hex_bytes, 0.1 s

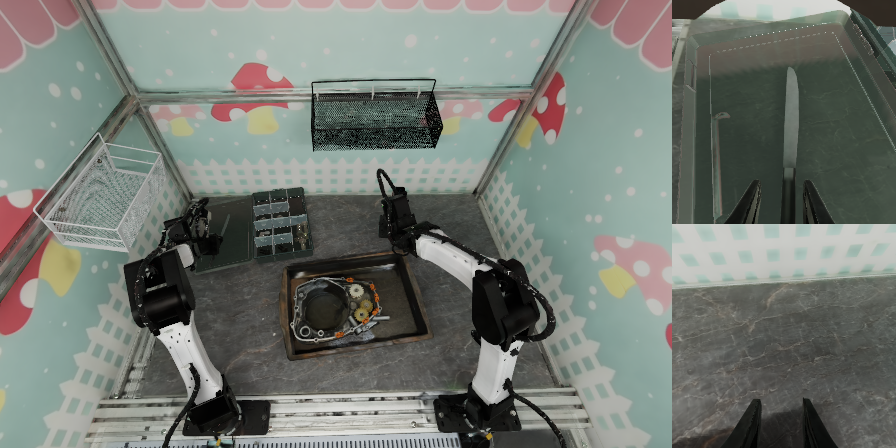R 189 743 594, 5 66 75, 100 -1 -6, 28. L -403 852 599, 11 68 73, 99 -8 -7, 28. Camera 886, 1 79 62, 100 -1 0

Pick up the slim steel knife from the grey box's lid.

800800800800800800B137FC800804800800800B20
